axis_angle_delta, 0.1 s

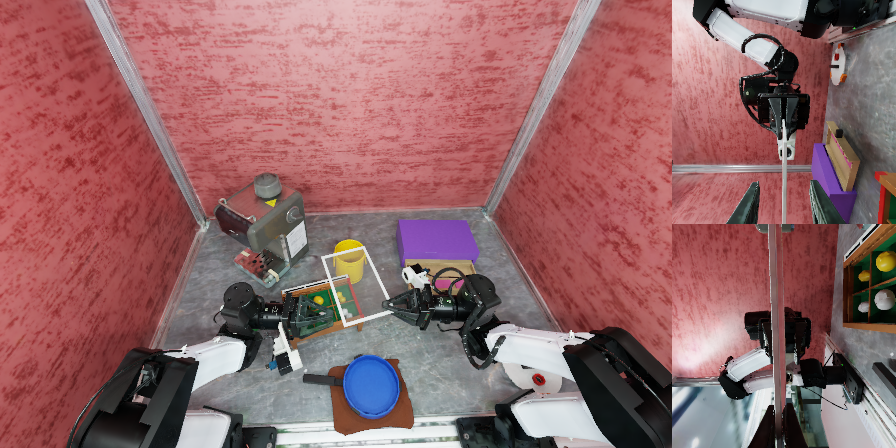R 219 -58 214, 9 100 -1, 1 -1 -100, 3. L 194 80 213, -9 -100 0, -1 0 -100, 31. Camera -99 62 803, 70 -1 -71, -4 -100 -2

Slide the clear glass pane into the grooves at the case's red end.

right gripper: 0.0
left position: 0.2 -1.2 0.1; rotation: -0.23 -0.52 0.82 1.0; gripper: 3.0
